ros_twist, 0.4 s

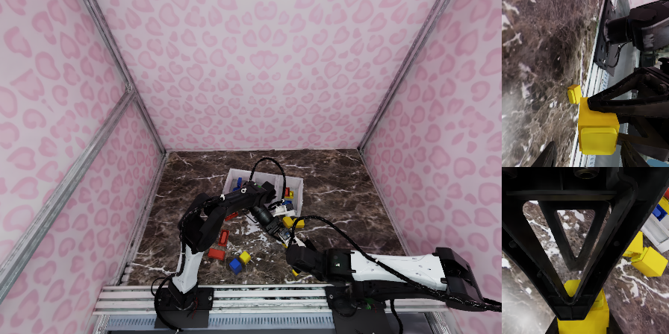R 148 -83 95, 60 30 -74, 62 -76 19, 31. L 176 -51 103, -62 -61 -50, -49 -21 85, 53. Camera -116 58 889, 64 1 -77, -1 -100 -1

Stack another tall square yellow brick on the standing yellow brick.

right_twist: {linear: {x: 0.000, y: 0.002, z: 0.003}, angular: {x: 0.00, y: 0.01, z: 0.01}}
right_gripper: {position: 0.000}
left_twist: {linear: {x: -0.016, y: -0.017, z: -0.014}, angular: {x: -0.01, y: 0.00, z: 0.02}}
left_gripper: {position: 0.053}
